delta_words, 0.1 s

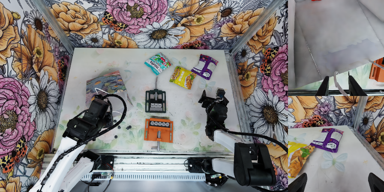R 402 795 311, 27 27 92, 96 -6 -27, 93. L -172 730 158, 9 93 36, 99 -13 8, 29. Camera 912, 1 94 35, 100 -1 0

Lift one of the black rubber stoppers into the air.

R right 0 L right 4 down 19 near 26 tipnear 2 ccw 1 tipright 1 close 1
